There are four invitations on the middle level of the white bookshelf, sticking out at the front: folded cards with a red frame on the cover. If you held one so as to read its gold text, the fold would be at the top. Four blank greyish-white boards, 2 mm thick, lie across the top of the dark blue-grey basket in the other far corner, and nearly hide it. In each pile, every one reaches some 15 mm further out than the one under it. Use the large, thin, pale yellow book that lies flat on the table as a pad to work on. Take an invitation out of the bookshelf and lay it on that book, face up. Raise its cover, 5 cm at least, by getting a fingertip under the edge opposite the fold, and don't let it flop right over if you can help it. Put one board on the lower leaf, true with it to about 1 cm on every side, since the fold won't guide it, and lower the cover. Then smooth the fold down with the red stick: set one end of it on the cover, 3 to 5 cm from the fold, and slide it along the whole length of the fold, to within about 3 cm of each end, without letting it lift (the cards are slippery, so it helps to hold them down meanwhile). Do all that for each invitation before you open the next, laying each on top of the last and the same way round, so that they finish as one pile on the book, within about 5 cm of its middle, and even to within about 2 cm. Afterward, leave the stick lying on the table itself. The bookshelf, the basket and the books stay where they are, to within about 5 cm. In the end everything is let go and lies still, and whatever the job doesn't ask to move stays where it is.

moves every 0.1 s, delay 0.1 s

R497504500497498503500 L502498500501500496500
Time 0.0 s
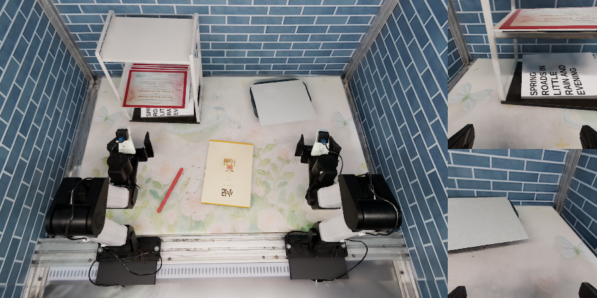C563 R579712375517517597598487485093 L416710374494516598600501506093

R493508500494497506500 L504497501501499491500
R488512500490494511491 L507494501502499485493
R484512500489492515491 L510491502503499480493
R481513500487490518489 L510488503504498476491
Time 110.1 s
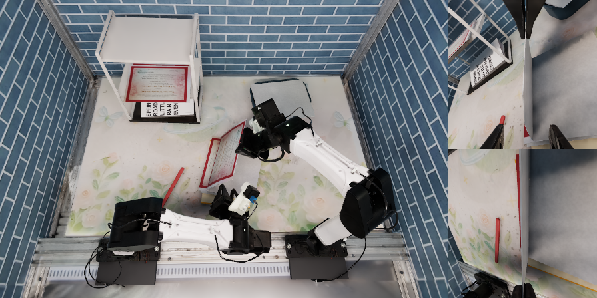C563 R506701353444582512580557482002 L499704323495534594579558483040

hold
hold
R504501499 L502504508499500500495
R508502498 L503507516499500500495
R508502498 L504511522499500500490
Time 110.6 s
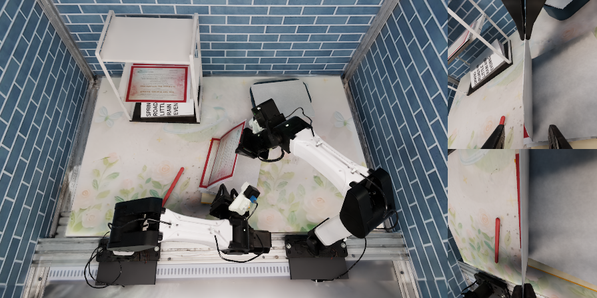C563 R506701353444582512580557482002 L499704323496534594579558483037

R507501498 L502512528500500500492
R506501497 L503507520500501499468
R506501497 L504501511500501498472
R504500497 L505497504499501496490
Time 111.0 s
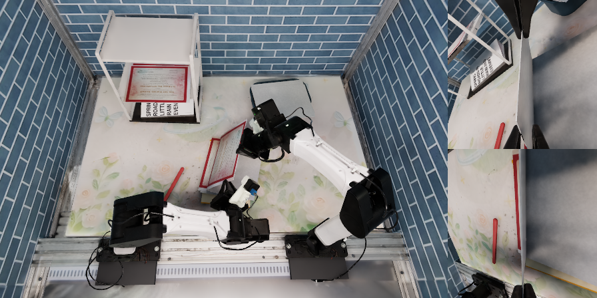C563 R507702353446583513581556482002 L499708330493533594577561484007

R500498497 L505497502498501497500
R500498496 L504497501499501497500
R499498496 L503497501499502498500
R498497497 L502497501
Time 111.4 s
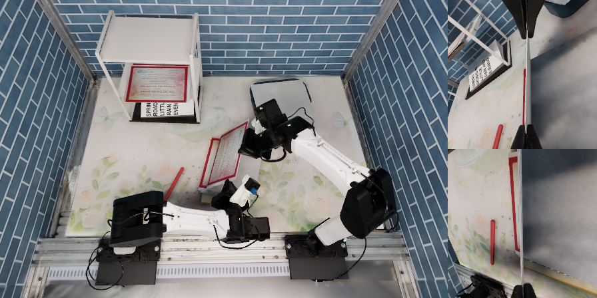C563 R509702353446583513581556482002 L500708330494533594578561483002

R497498497 L501497501
R497499497499499501520 L501498501
R497499497499499501520 L501499501
R498500498499499501514
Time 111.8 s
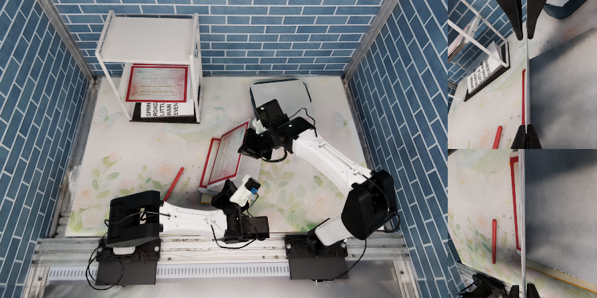C563 R507701352443582511579558481020 L500708330496534594578560481002

R502501502
R503502503 L497500500
R504502503502501497500 L497500500
R507497503502501497500 L497501500
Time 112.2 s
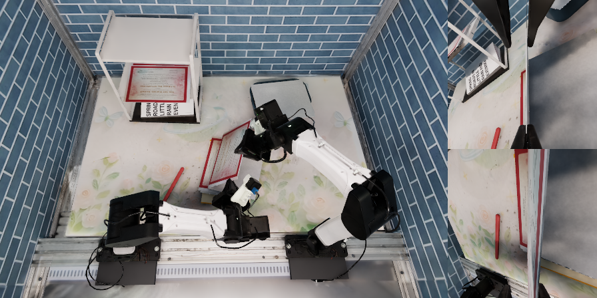C563 R507701352442581510579559482020 L501707330497534594578559481002

R511492502501501497500 L498501500
R515485500501501498508 L498500500
R517476500502500499508 L498501500
R523478509506507501507
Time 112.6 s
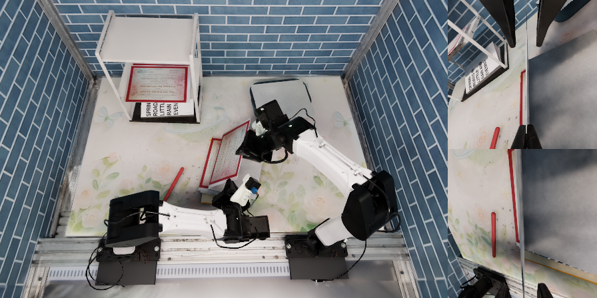C563 R510700350444583509580556479028 L500707330497534594579558482002

R528485515508512503500
R534496518508518504505
R537504522508522504500
R537505526509524505506
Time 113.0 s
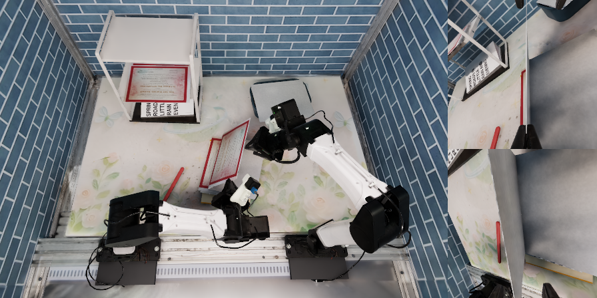C563 R519698353443579522574561471034 L500707330496534594579559482002

R536501530510525505500
R537499531512526506505
R537498532512526506500
R538499531512526506500
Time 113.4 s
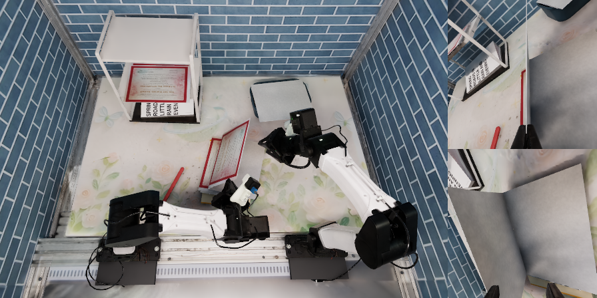C563 R531701358446574540562567458040 L500707330496534594579559482002

R539497532513527506500
R540496531513527506500
R541496530513527506500
R542494529514527506500
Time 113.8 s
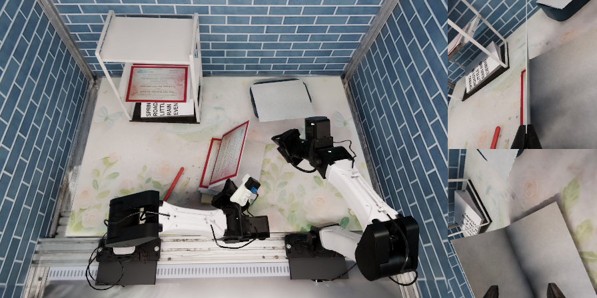C563 R541703363453569555547572450040 L500707330496534594579559482002

R543495528514527505500
R544494527514527505500
R543492526514526505500
R534490522512520504500
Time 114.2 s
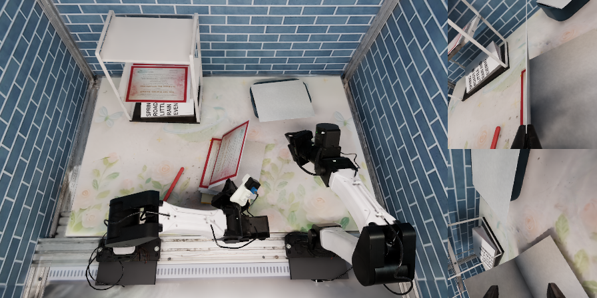C563 R552706368465562570530578446040 L500707330496534594579559482002

R530489519512518503500
R527488518511516502500
R527491515510515502500
R526491514509514501500
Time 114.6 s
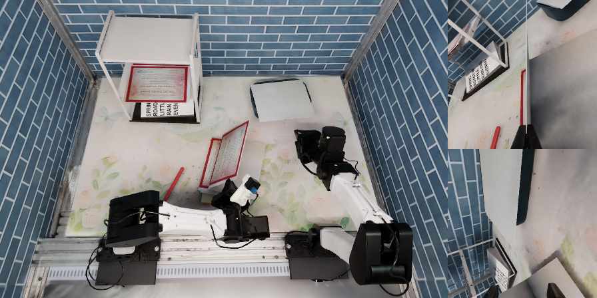C563 R559706372474556579518583447040 L500707330496534594579559482002

R520492512507511500500
R518493510506510500500
R517495509506509500500
R519497508505510500500
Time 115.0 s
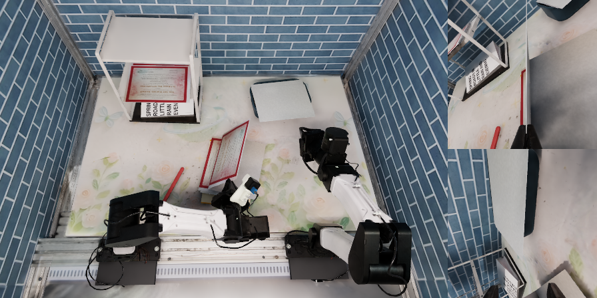C563 R563705374479552583512586450040 L500707330496534594579559482002

R519498508505510500500
R519497509505510500500
R517497508504508499500
R514498507503507499500
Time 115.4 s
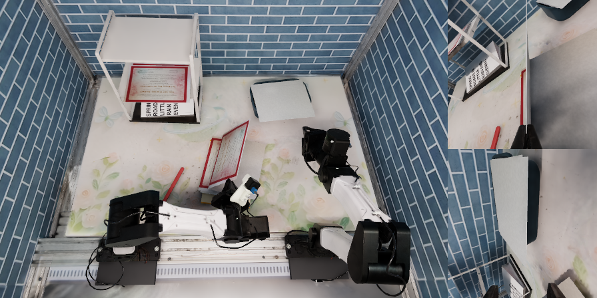C563 R566705375484549585507587451040 L500707330496534594579559482002

R511497506503505498500
R510498506502505498500
R510499505502504498500
R509499505502504498500
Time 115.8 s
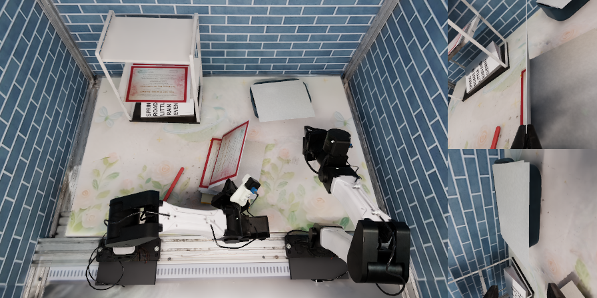C563 R567705375485549586506587452040 L500707330496534594579559482002

R508498504502503499500
R505498503
R503499501
hold
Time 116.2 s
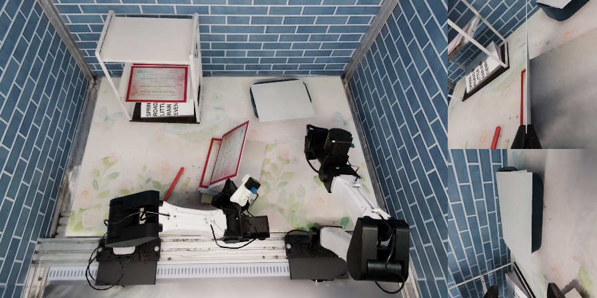C563 R569704376488547587506588453040 L500707330496534594579559482002

hold
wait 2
R497507505502500500500
R494512510505500500500
R490520518509500501500
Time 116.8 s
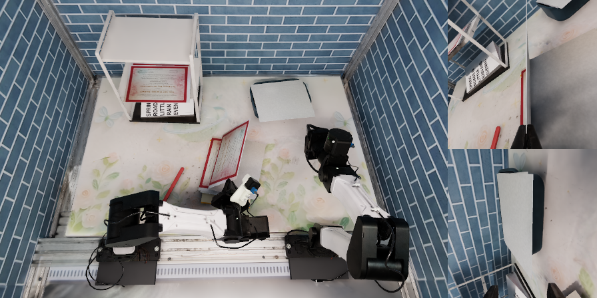C563 R569706377489547588506588454040 L500707330496534594579559482002

R486518524513500501500
R482513531518499502500
R482506536523500502500
R483501539526500502500
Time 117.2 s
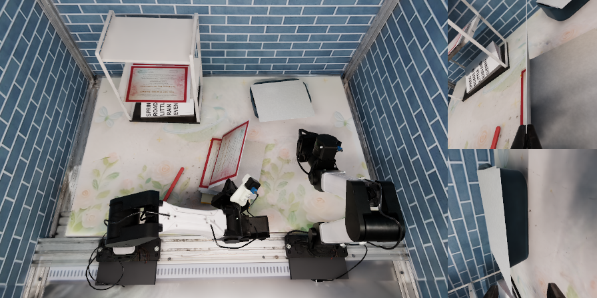C563 R566721382488545588505589455040 L500707330496534594579559482002

R483495537527501502500
R487484531525501502500
R489474533524500502500
R491469533522500502500
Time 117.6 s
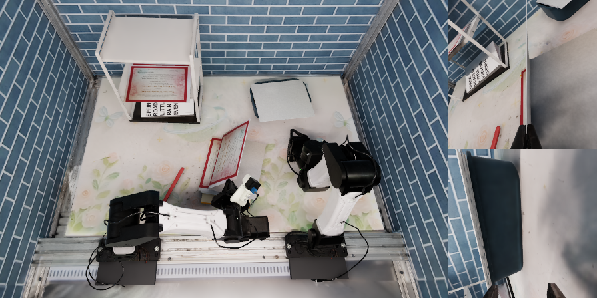C563 R562729390488531594503595469040 L500707330496534594579559482002

R491477530517500502500
R490487522512499501500
R491491517508499501500
R492493514506499501500
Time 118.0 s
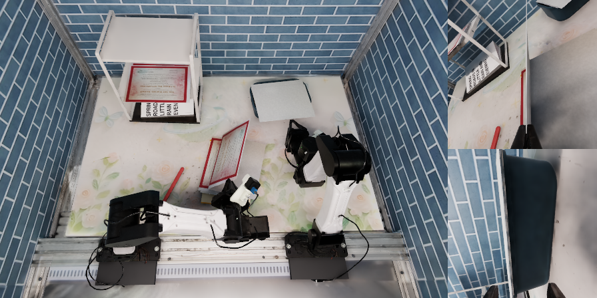C563 R561726397489519597502598481040 L500707330496534594579559482002

R493493513505499501500
R492495513504499501500
R492497513503498500500
R492498512503498500500
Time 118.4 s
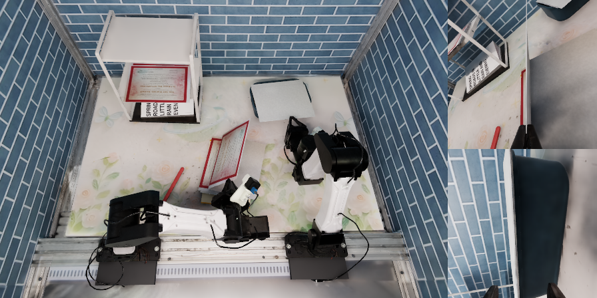C563 R561724400489515598502599485040 L500707330496534594579559482002

R492498509502498500500
R492499506
R492499504
R492499504
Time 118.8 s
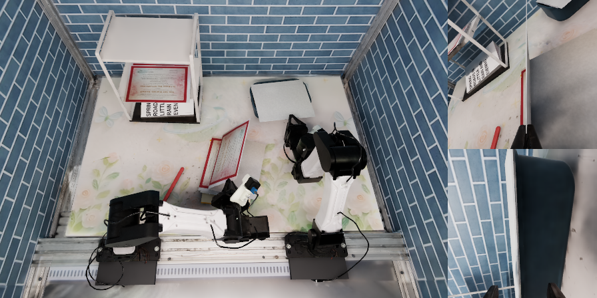C563 R561724402489514598501599486040 L500707330496534594579559482002

R492499504
R492499504
R494499503
R496500501
hold
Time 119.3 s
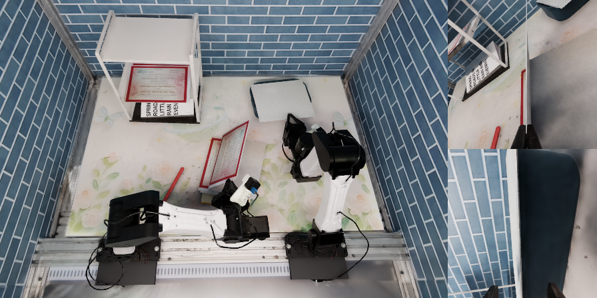C563 R559724403488514598502599486040 L500707330496534594579559482002

hold
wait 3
R500499502
R500499503
R499500503500500500460
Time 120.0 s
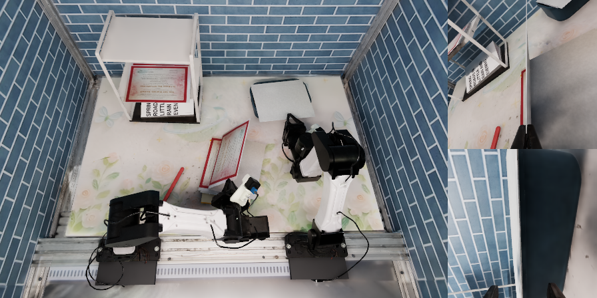C563 R559724403488513598502599487040 L500707330496534594579559482002

R500502501500500500460
R500503500499500500484
R500507499
R500509498496500500500
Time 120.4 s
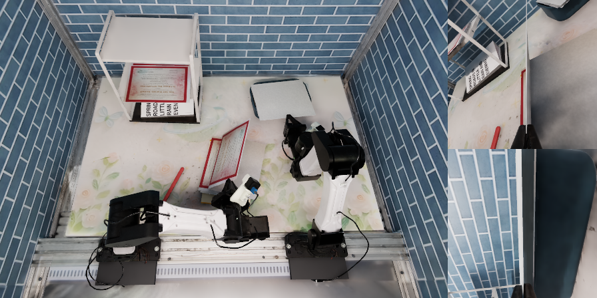C563 R559722404488510599501600490001 L500707330496534594579559482002

R500509498496500500500
R500509498496500500500
R500509498496500500500
R500502498496500500500
R500495498496500500500
R500485498496500500500
R500477498497500500500
R504475484498494499500
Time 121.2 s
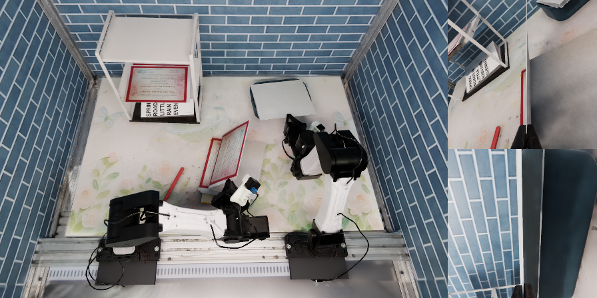C563 R559719404488513598502599487001 L500707330496534594579559482002

R508475471500488498500
R507481474501489498500
R507480471503487497500
R502480467505484495500
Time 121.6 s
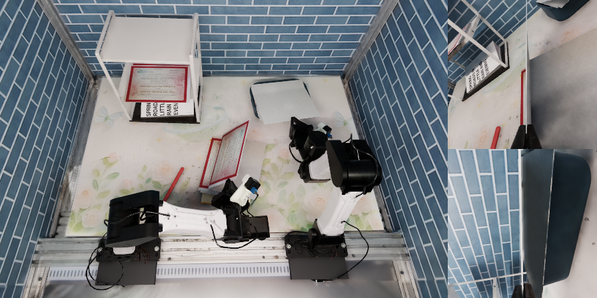C563 R562717397481518597504598483001 L500707330496534594579559482002

R500478461506482495500
R500478459507481495500
R495479457508479494500
R493479457508479494500
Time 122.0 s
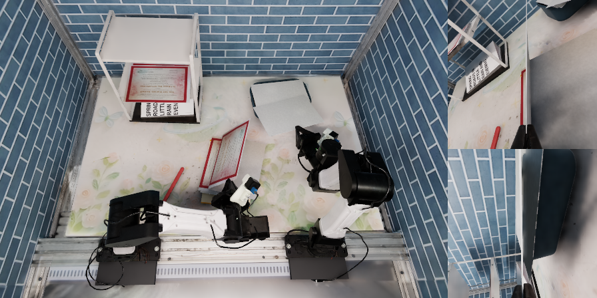C563 R564716386469520593507598482001 L500707330496534594579559482002

R491481455509478493500
R488483454510477493500
R488486456510478494500
R485489456510477494500
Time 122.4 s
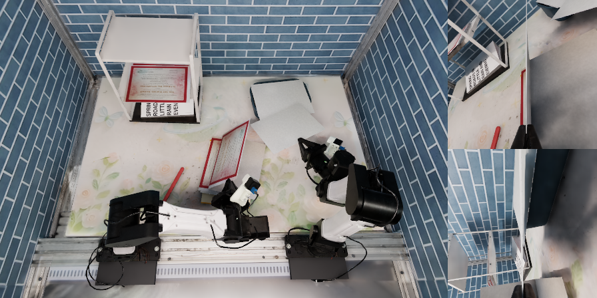C563 R564715372454520587513598484001 L500707330496534594579559482002

R482490455510476494500
R483491461510478495500
R479495462509476495500
R476500462508474496500
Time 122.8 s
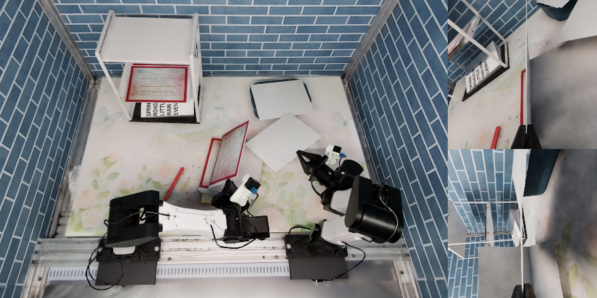C563 R561716360440519577517598489001 L500707330496534594579559482002

R471504464506472497500
R468507468505471499500
R465507479503471500500
R464505489503472501500
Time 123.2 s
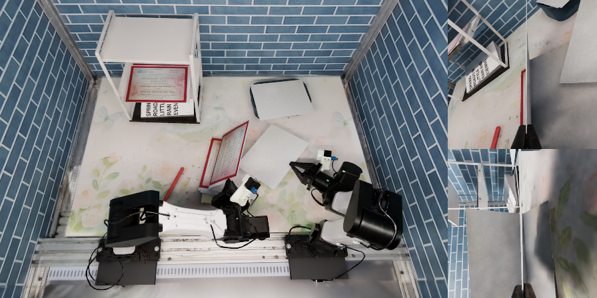C563 R553720350423521560520598491001 L500707330496534594579559482002

R473500494504479501500
R478498497504483501500
R481496501504486501500
R480495504504486502500
